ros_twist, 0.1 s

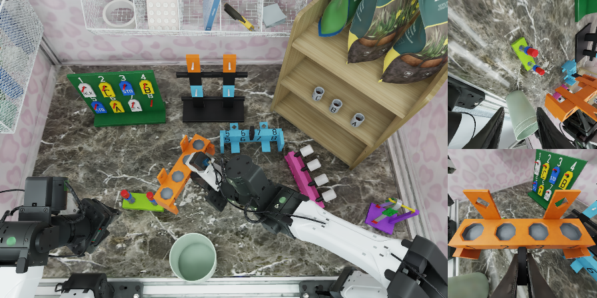R 261 55 178, 40 75 -52, 87 -48 -3, 13. L 153 250 185, 27 -32 -91, 75 -52 41, 46. Camera 21 -1 896, 40 -1 -91, 0 -100 1

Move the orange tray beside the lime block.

right_twist: {linear: {x: -0.010, y: 0.037, z: -0.112}, angular: {x: 0.13, y: -0.10, z: 0.50}}
right_gripper: {position: 0.000}
left_twist: {linear: {x: 0.000, y: 0.000, z: 0.000}, angular: {x: 0.00, y: 0.00, z: 0.00}}
left_gripper: {position: 0.046}
